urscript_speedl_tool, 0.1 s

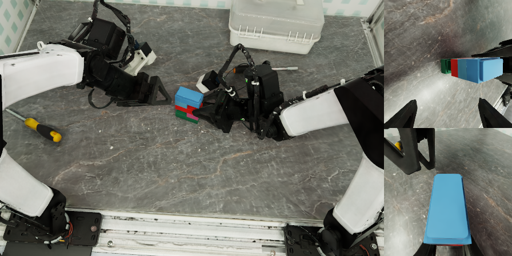R 40 646 432, -83 46 33, 37 0 93, 31. L -73 615 431, 64 76 13, 75 -57 -35, 77. Camera 700, 3 87 50, 100 -3 0

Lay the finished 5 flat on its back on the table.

speedl(in_tool([0.000, 0.000, 0.000, 0.00, 0.00, 0.00]), a=5) # right
rq_move(255) # right
speedl(in_tool([-0.021, -0.042, 0.011, -0.29, 0.57, 1.74]), a=5) # left
rq_move(38) # left
